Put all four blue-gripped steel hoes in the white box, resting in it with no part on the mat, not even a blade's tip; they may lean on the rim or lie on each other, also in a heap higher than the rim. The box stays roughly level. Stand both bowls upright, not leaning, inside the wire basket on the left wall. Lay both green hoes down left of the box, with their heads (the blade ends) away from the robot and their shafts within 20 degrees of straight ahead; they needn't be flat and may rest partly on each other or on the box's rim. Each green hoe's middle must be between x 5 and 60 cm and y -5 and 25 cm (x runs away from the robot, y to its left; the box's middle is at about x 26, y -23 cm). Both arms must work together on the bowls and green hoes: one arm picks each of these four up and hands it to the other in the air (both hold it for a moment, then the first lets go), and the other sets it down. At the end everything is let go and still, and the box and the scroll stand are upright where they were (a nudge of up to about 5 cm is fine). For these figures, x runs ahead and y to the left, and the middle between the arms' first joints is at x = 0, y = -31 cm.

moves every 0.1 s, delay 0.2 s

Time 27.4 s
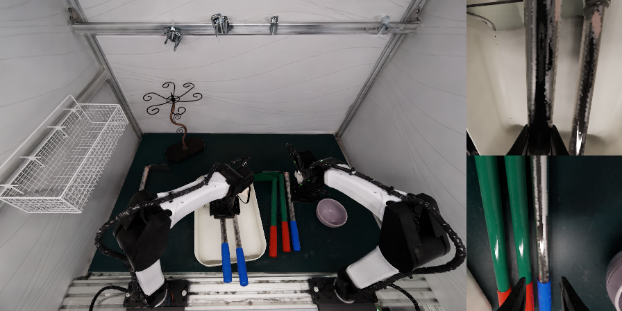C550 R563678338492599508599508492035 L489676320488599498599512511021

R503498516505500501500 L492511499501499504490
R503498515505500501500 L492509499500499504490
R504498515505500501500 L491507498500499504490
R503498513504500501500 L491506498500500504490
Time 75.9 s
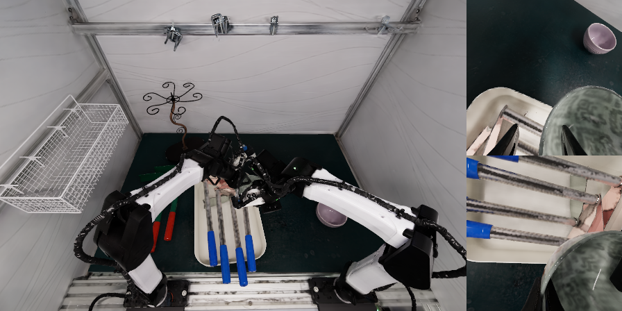C550 R517653322468594513473478594005 L512653349568571518546478414043

L500499499500501500460
L500499499500501500460
L499499501500500500477
R502501501 L497501500500501501491
R502501501 L497501500500501501491
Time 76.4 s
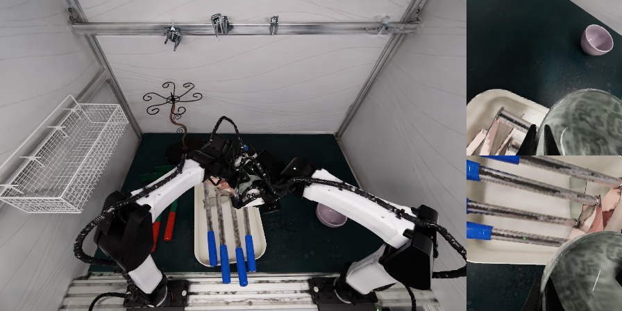C550 R517652322468594513473478594006 L513653348569570518546477414009

R502501501 L497501500500501501491
R502501501 L497501500
L498500500
L498500500
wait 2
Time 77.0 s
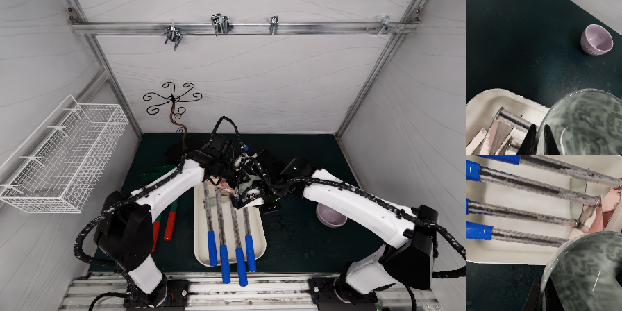C550 R517652322468594512473478594006 L513653348569570518546477414009

R502501500
R502501500
R503501500
R503501500
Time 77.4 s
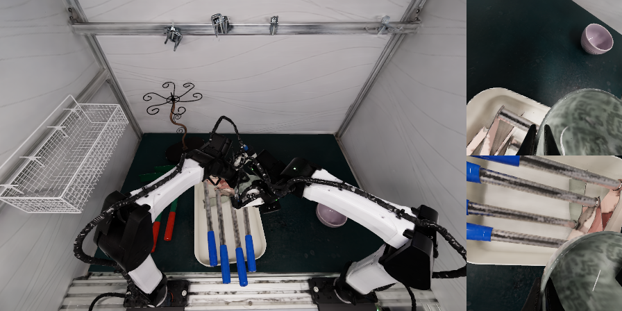C550 R516652322467594512473478594006 L513652348569571517546477414009

R503501500
R502501500500500499534
R502501499500500499534
R507486501500507500524
R511472503499514502500 L504495502500498497491
R527474507500529506500 L505493502500498496491
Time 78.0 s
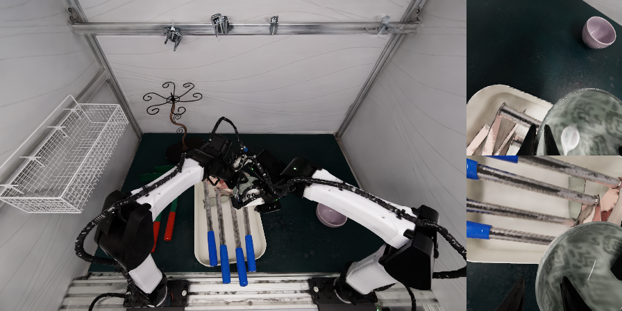C550 R517652322468594514473477594037 L511654348567573516544479413009

R542484509500541508500 L505493502500498496491
R553505507498550507500 L488489498498498497491
R551519510497553508500 L470486492496499499491
R547528513497555508500 L445472498497490499491
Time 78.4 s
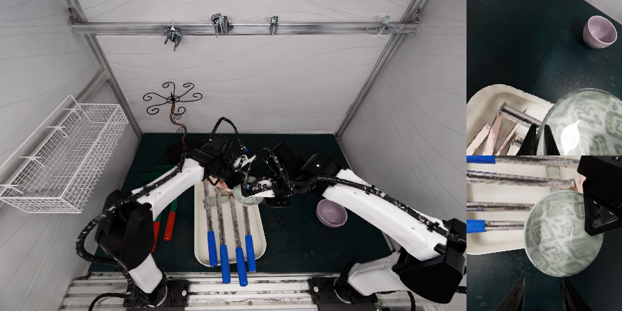C550 R527642324468591525500473596038 L511654348567572516544479413009

R545529516498556510500 L428458503500481499491
R545527518500556511500 L423446503504471499491
R545525518502556511500 L425444500505465499491
R545526518502556511500 L426449499504459500491
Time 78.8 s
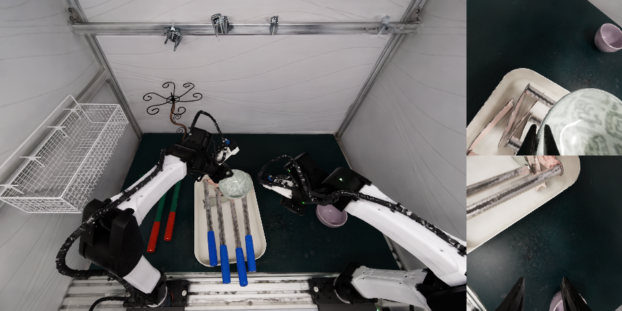C550 R544649326480591537549477584038 L494646352564572527557479421009

R545528517503556511500 L424453501504455500491
R546529517503556511500 L422455503504452500491
R546530517504555511500 L418452505505448500491
R546530517504554510500 L418446505507447500491
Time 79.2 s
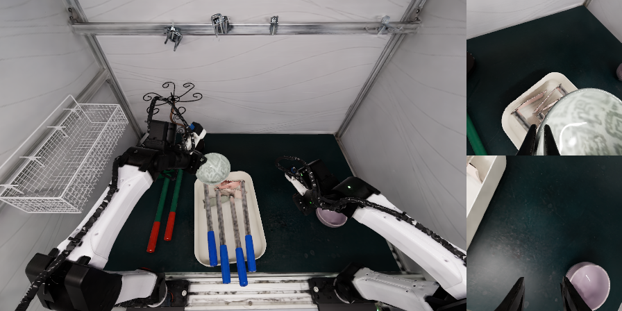C550 R560656329495589544587482546038 L471628353549567556583484447009

R546531515504553510500 L418439504510447500491
R543531513502547508500 L418438502510447500491
R540533511500542506500 L417439500510447501491
R531530508499532503500 L419442499509449501491
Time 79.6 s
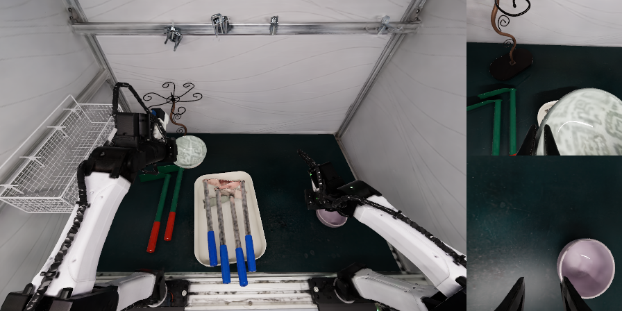C550 R576663333512589544599489495038 L448613355515563576599486492009

R523525505499523502500 L420447500507451501491
R512518503500514501500 L425451503506456500491
R506514501500508500500 L432451504507461501491
R503513500499505500500 L447458503508470501491
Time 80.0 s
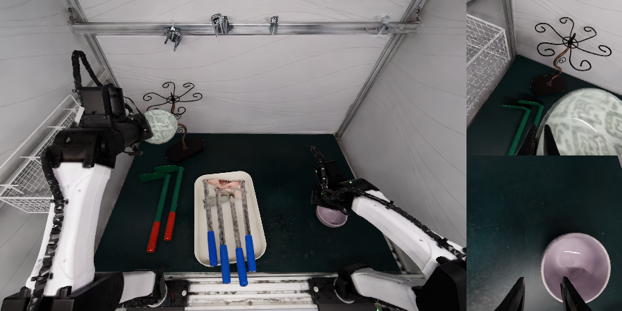C550 R585669335521590538593493465038 L426593357479555581592484535009

R502514499499504499500 L460466501508478501491
R502514499498503499500 L474481496504485501492
R502514499498503499500 L484489495502490502491
R502511500498502499500 L490495495501493502492
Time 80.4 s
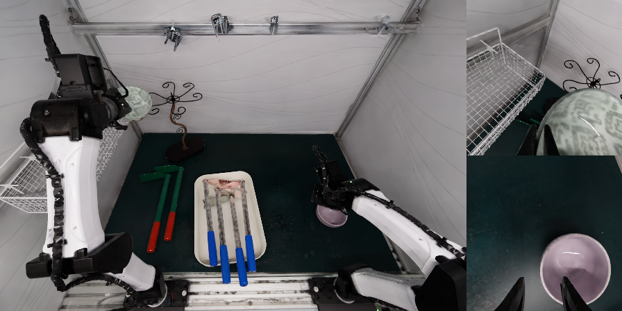C550 R586669335522590538592494462038 L411580361458549577580480556009

R501506501 L492496496501494502492
R500502501 L492495497502495502492
L492494498503495502492
L494494498503496501492
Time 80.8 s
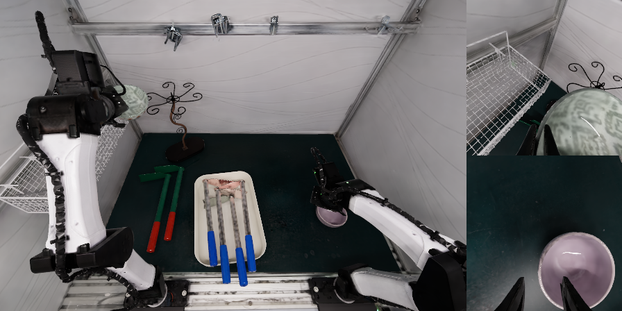C550 R586672335523590536591493460038 L410580360456550575578481559009

L495494499503497501492
L497495500502498501492
L498495500
L499496500
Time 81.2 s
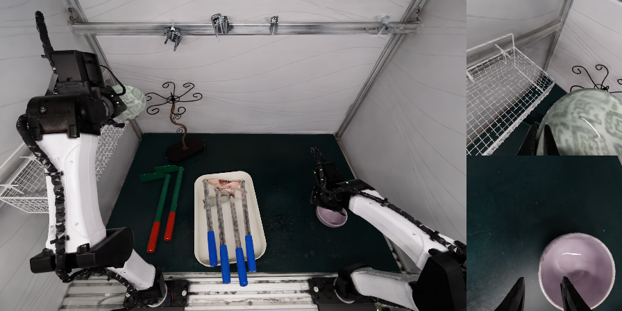C550 R586672335524590537591493459038 L409579360453549573576481562009

L500497501
L501497501
L501498500
hold
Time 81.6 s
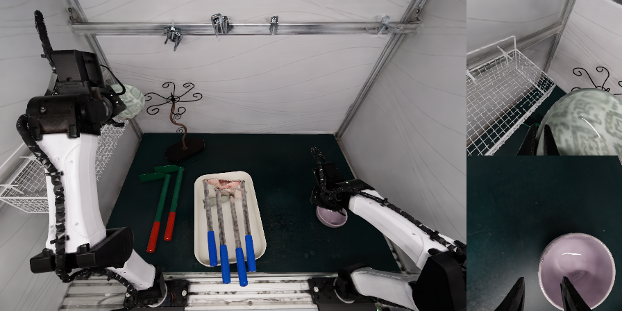C550 R586672335524590537591493460038 L408579360452548573576481562009

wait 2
R499512504502500500500 L483497501502497501492
R498524509504500501500 L466494501504494502492
R498530508503500501500 L445498499504489502492
R498527507503500501500 L436504498502487502492
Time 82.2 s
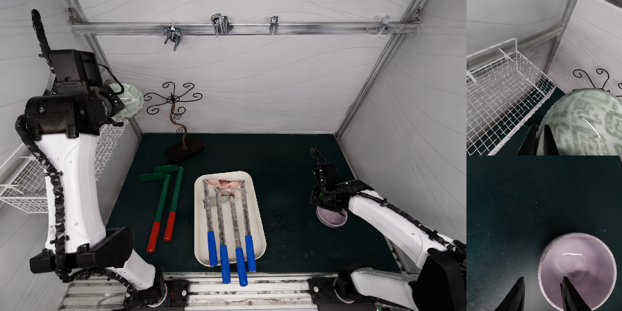C550 R587674335524590536591492460038 L405578359450546573574480564009

R498517508504500501500 L437517500498488499492
R498512508504500501500 L439527502496489496492
R498508507504500501500 L458545507492494491492
R499506505503500501500 L475556509489498486492
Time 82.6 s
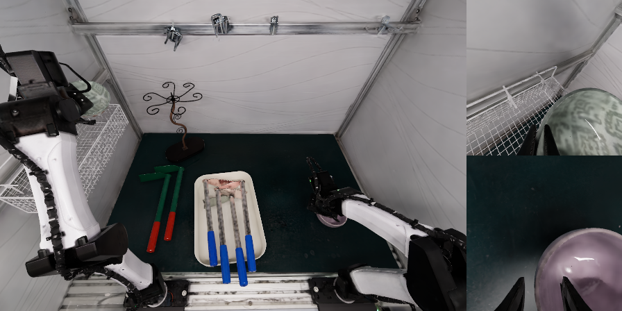C550 R587684334524591534591491460038 L383577355435543563560478576009

R499502504 L492562510488502483492
R499500505 L500563510488503482492
R498499505 L504559507488503483492
R498499504 L504553503489502484492
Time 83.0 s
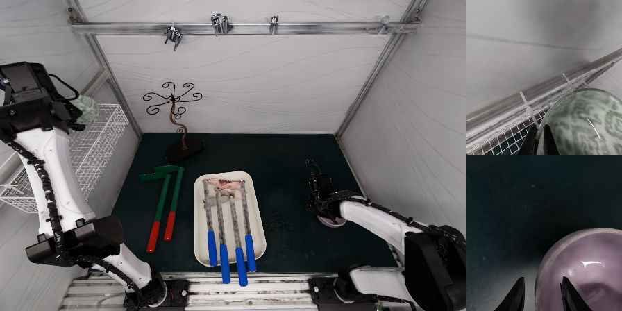C550 R587687334524590535591491460038 L372590356436553555553478582009

R499499503 L504542502491502487492
R499499503 L505536500492502489492
R499499503 L505530500493502491492
R499499502 L504528500493502492492
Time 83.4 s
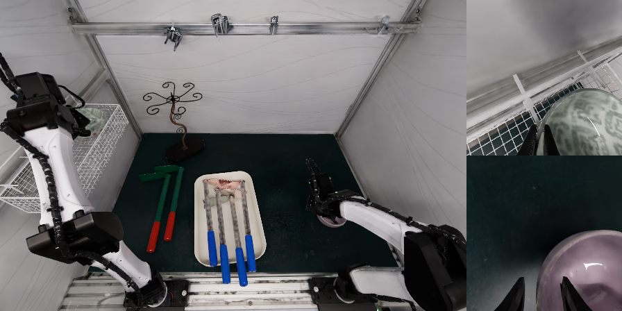C550 R587687335524590536591492460038 L372601358442563552551478583009

L504524499494502493492
L504523499494502494492
L505521499494502494492
L505518499495502495492
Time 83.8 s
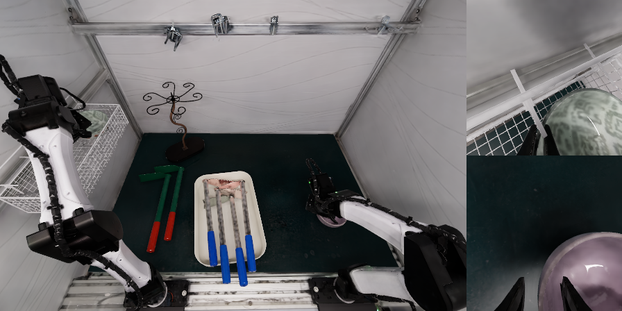C550 R587687335524590537591493459038 L372603358444565551550478584009

L505517499495502495492
L505517499495502495492
L504515499495501496492
L503512499496501497492
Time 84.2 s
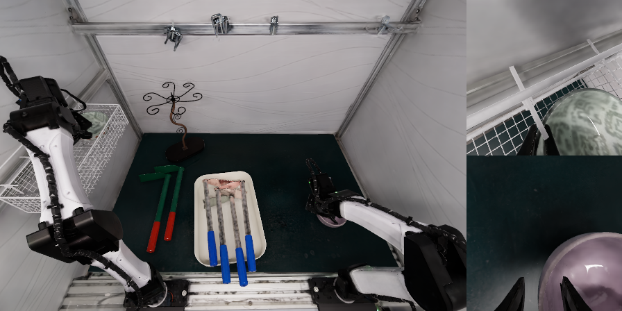C550 R587687335524590537591493459038 L372605358445567550550478584009

L502508499498501498492
L502505499
L502505499
L502504497
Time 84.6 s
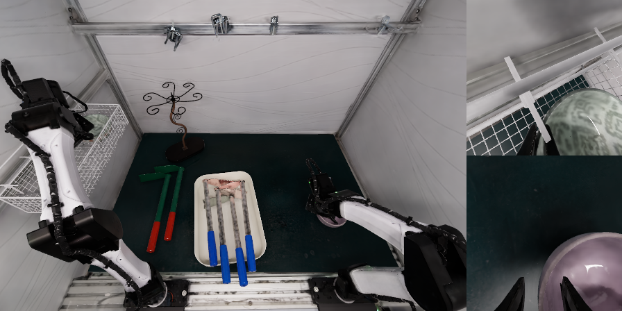C550 R587687335524590537591493459038 L373607358448569550550478584009

L502504497
L502504497
L502504497
L502504497
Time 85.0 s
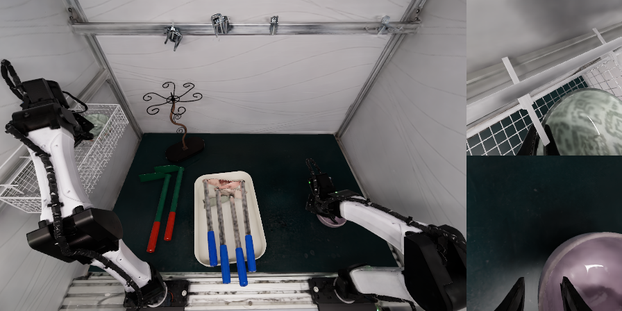C550 R587687335524590537591493459038 L373607359448569550550477583009

L501504497
L501504497497500499492
L501504497497500499492
L501504497
L501504497
L501503497
L501502498
L501502498
L500502499
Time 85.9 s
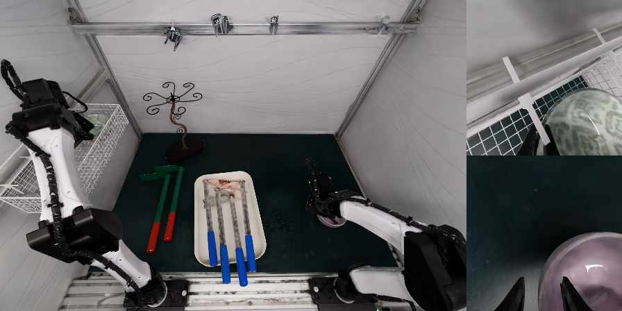C550 R587687335524590537591493459038 L373607358448569550550478583009

L499503500
L499503502
L498502502
R500499500500500500463 L498502502500500500530
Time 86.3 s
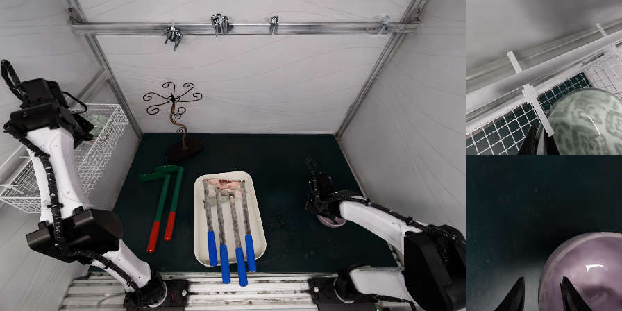C550 R587687335524590537591493460038 L373607357448570549550478584009

R500500500500500500462 L498502501500500500530
R500500500500500500483 L498501503501500501522
R501499500500500499495 L497493505504500502500
R501500500500500499495 L497468504509500512500
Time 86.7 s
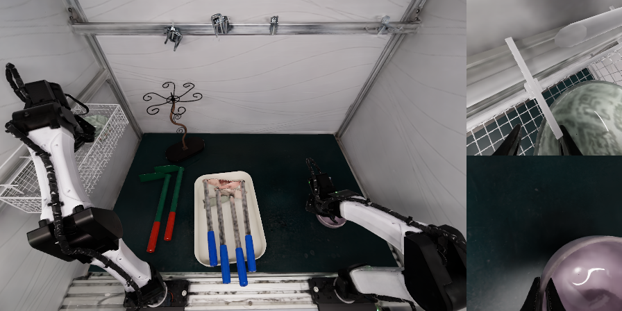C550 R586687335523590537591493460007 L374610356450573546550481584037

R501500500500500499495 L497445502514500521500
L519436496514506523500
L544431489514512523500
R502488487494501498495 L568441491511521518500
